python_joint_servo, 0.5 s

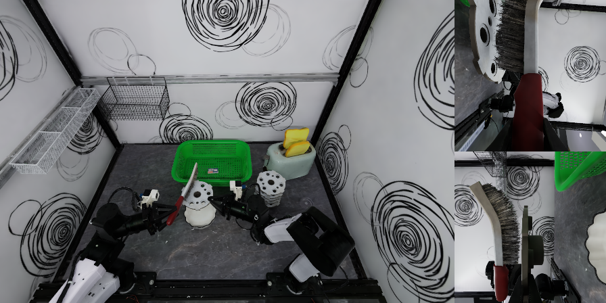R joints 39 86 20 67 -30 92, 241 1 184, 36 93 1, -1 2 -100, 6. L joints -16 26 17 6 55 -90, 163 118 241, 34 -94 -4, 8 -2 100, 31. Camera -148 -69 882, 67 1 -74, 0 -100 -1
right.servo_j([0.676, 1.509, 0.356, 1.171, -0.517, 1.603])
right.gripper.move(0.006)
left.servo_j([-0.277, 0.459, 0.290, 0.098, 0.951, -1.573])
left.gripper.move(0.031)

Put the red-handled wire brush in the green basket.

right.servo_j([0.676, 1.510, 0.355, 1.173, -0.518, 1.603])
right.gripper.move(0.000)
left.servo_j([-0.280, 0.463, 0.222, 0.085, 0.928, -1.595])
left.gripper.move(0.000)
